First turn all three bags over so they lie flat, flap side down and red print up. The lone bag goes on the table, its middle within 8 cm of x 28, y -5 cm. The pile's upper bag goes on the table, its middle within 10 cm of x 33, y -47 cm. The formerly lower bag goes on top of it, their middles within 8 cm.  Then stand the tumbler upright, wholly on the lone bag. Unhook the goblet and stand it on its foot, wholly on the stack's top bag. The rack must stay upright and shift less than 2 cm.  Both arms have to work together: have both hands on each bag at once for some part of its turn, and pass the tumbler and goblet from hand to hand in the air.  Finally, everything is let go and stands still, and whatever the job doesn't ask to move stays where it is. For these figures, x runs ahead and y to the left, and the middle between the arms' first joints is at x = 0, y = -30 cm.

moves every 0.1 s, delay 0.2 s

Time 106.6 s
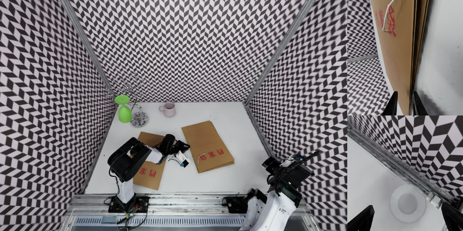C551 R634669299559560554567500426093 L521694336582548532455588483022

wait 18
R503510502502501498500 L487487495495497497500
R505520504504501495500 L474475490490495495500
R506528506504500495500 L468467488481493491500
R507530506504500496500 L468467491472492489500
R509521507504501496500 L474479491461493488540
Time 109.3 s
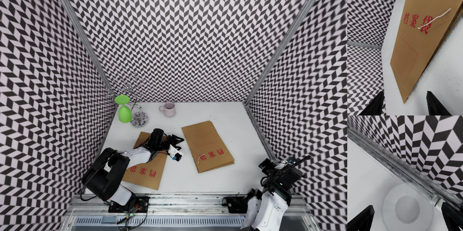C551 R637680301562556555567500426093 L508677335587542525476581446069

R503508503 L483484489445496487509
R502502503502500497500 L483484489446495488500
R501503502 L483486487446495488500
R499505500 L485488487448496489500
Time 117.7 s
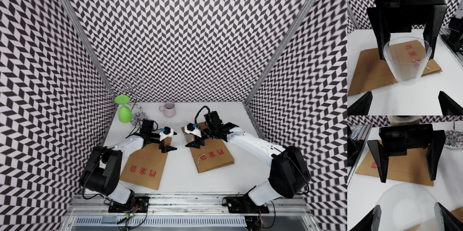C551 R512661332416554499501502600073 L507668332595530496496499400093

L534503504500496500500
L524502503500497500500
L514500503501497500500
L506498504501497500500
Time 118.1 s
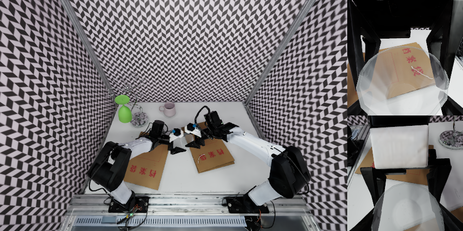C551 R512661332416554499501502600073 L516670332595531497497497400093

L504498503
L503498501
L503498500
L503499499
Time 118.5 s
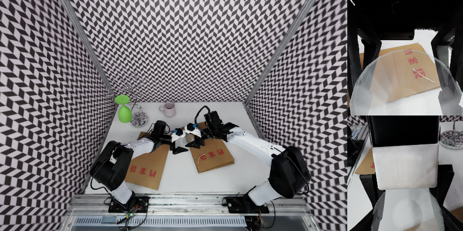C551 R512661332416554499501502600073 L517670333595531499500497400093

L503499499
hold
hold
L500500500500500500479
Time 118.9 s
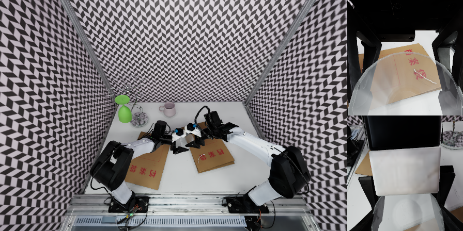C551 R512661333416554500501502600073 L517669333595531499500498400093

L500500500500500500479
L500500499500500500473
L500500499500500500484
L500500500500500500491
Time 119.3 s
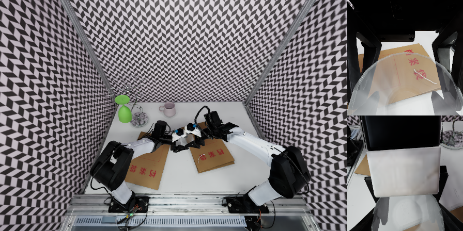C551 R512661333416555500501501600073 L517669333595531499500498400067

L500500500500500500492
L500500500500500500492
hold
R500500499499500500522
R500500499499500500522
R519497499499500500515
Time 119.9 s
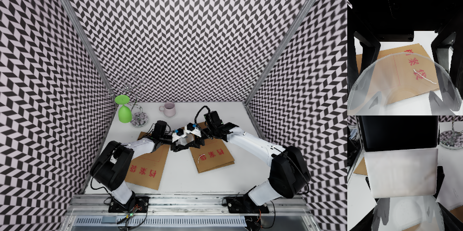C551 R512661333416555500501501600078 L517669333595531499500498400067

R537494499
R553491497 L481501500500499500490
R562486496 L462503500500498500490
R542485490501497502500 L442510500500490500490
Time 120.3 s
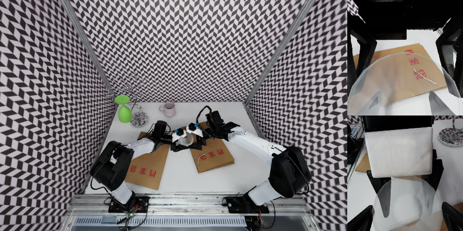C551 R519662335417556501503503600093 L517670333595531500500498400067

R520486486501495503500 L431513501500484499490
R505489486501495503500 L430515499501481498490
R501490489501496502500 L433513502504481498490
R501490492501497502500 L434512505505480498490
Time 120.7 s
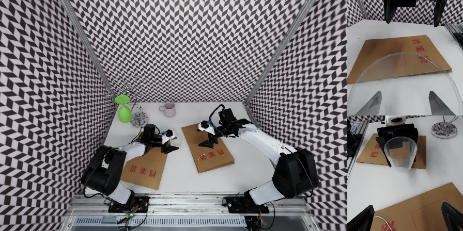C551 R530660335417556501503503600093 L497676334593534515518494402067

R501490493501498502500 L434511506506480498490
R501491494 L438512505507481498490
R501493496 L441513504507482499490
R501497499 L463515502507490499490
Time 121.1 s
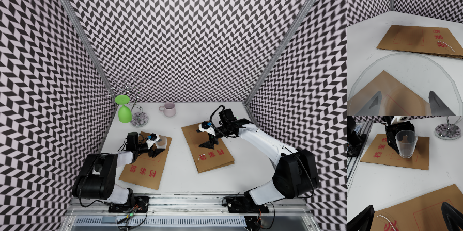C551 R530658333416555499501503600093 L474683336585534540544494411067

L482520500505496499490
R501503501 L496520498504501499490
R501503501 L500515497505503499490
R500503501 L501507498506503499490
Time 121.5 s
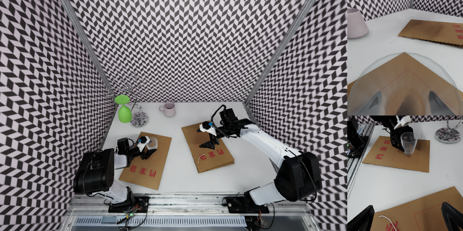C551 R530657332416554499500502600093 L464691337580534550555494416067

R500503501 L500504498505503499490
R500503501 L500504496503502499490
R500502501 L500503495
R500502501 L499503495
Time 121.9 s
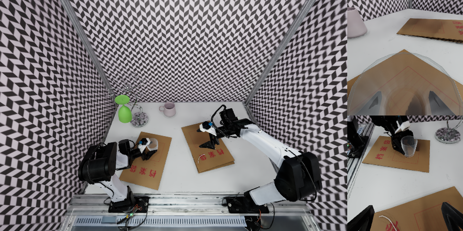C551 R530657332416554499500502600093 L464692338581531550553499415067

R500502501 L499504495
R500502501 L499504495
R500502501 L499504495
R500502501 L499504495
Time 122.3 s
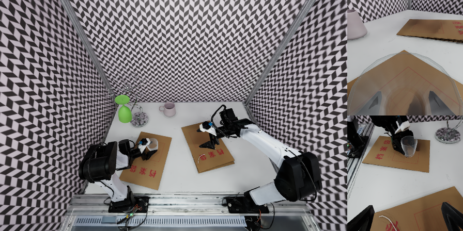C551 R530657332416554499500502600093 L464692338581530550552500415067

R500502501 L499504495
R500502501 L500504496
L500504497
L500504497497499500490
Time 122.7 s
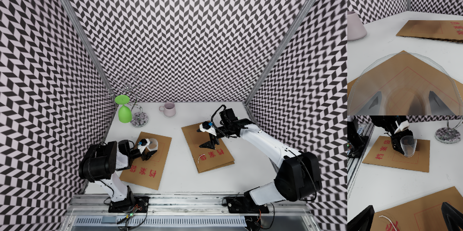C551 R530657332416554499500502600093 L464692337582529550552501414067

L500504498497499500490
L500504498497499500490
L500504498497499500490
L500504498497499500490
L500504498497499500490
L500503498497499500490
L500503498497499500490
L500503498
L500503499
L500503499
L500502499
L500502499
L500502499
L500502499
L500502499
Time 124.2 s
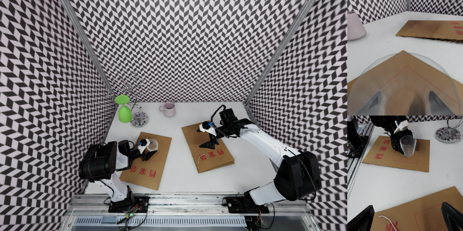C551 R530657332416554499500502600093 L464692337582529550552500414067

L500502499
L500502499
L500502499
L500502499499500500517
L500502499499500500517
L500500500500500500524
L499491507505501500513
L491480502505501500507
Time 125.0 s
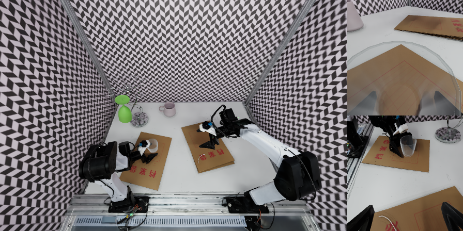C551 R530657332416554499500502600093 L464695335581532549553495415087

L482468496505501500500
L480449494505501500500
L484436493507503499500
L486436496506500503500
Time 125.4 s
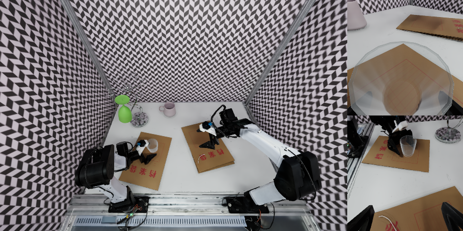C551 R530657332416554499500502600093 L459690334578534552556495418093

L483443498504495506500
L473454507505483512500
L464461516508473517500
L456465524512464516500
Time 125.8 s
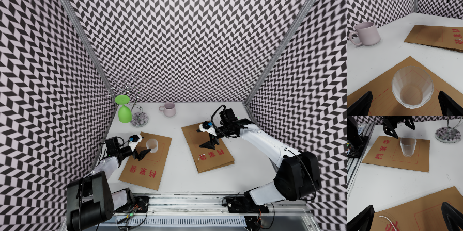C551 R530657332416554499500502600093 L452671335570537561563506423093

L451464529517459514500
L450464531522457508500
L449458533527456504500
L451450533533458499500
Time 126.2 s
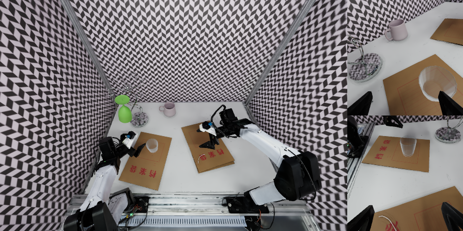C551 R530657332416554499500502600093 L441667339542541581583520448093

L451440532538459497500
L454435529541462494500
L457431525544465492500
L469434516538475495500
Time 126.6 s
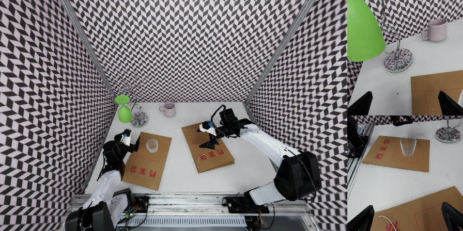C551 R530657332416554499500502600093 L428665348503524597597523491093

L479437507532485498500
L488440501527492501500
L495452499521497502500
L498461499516498502500
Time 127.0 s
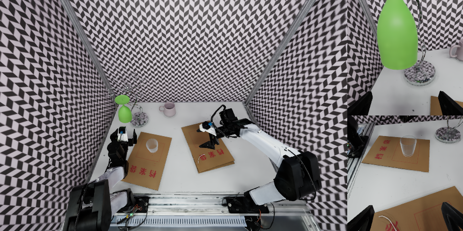C551 R530657332416554499500502600093 L422659352487508599597520511093

L500467499514499502500
L500471499512500502500
L502475499510501502500
L502481499507501502500
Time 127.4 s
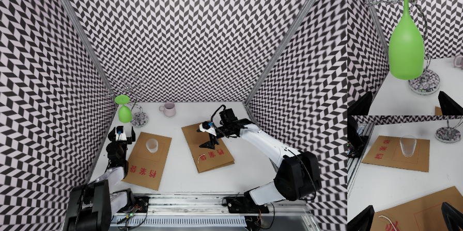C551 R530657332416554499500502600093 L421653352485500599597520515093

L502488500505501501500
L502494501
L501499501
L501502502
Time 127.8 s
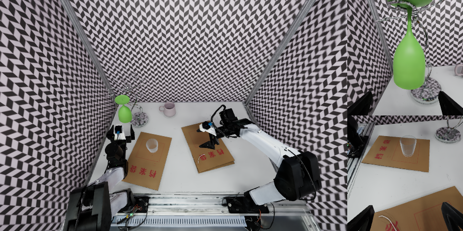C551 R530657332416554499500502600093 L421648351485493599597520516093

L500503501
L500503501
L500503501
L500503501
L500503501
L500502501
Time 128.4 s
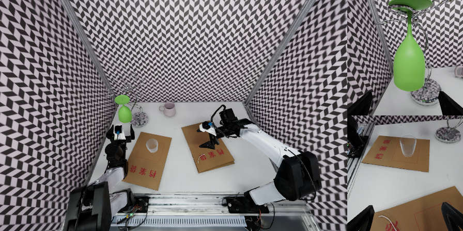C551 R530657332416554499500502600093 L421649351485493599597520516093

hold
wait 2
L498507520
L496512539
L495510548
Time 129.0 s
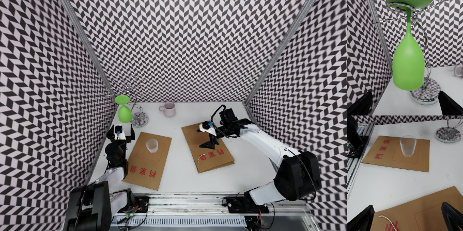C551 R530657332416554499500502600093 L421651355486496599597520515093

L495504545503500500500
L494487538509500501500
L494486538509500501500
L496492525506500501500
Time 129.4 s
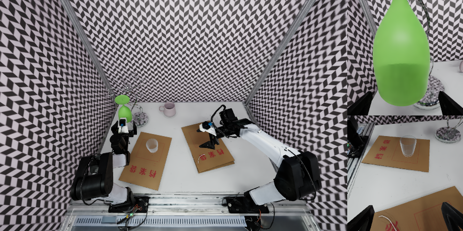C551 R530657332416554499500502600093 L419657370487499599597519513093

L498494511504499501500
L500493500504499500500
L500493499503499500500
L500494499
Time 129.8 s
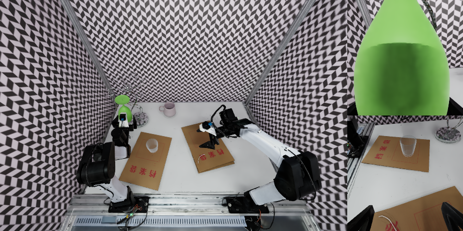C551 R530657332416554499500502600093 L418656375487497599597519514093

L501495499
L501495499
L500496499
L499497499
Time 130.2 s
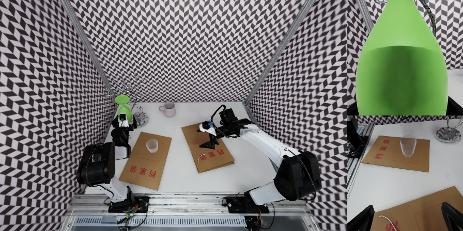C551 R530657332416554499500502600093 L419656375487496599597519513093

L499498499
hold
hold
L500500499500500500491
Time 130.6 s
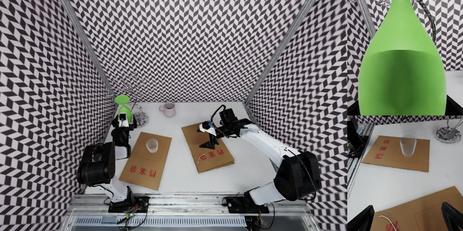C551 R530657332416554499500502600093 L419655375486495599597519514093

L500500500500501500491
L500500500500501500483
L500500500500501500488
L500500500500500501492
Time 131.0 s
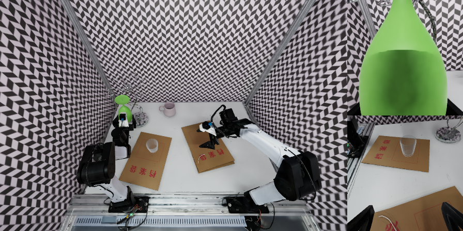C551 R530657332416554499500502600093 L419655375486495599597519515081

L500500500500500500492
L500500500500500500493
hold
L500496499
L501492499
L501489498
L501486497
L500487497
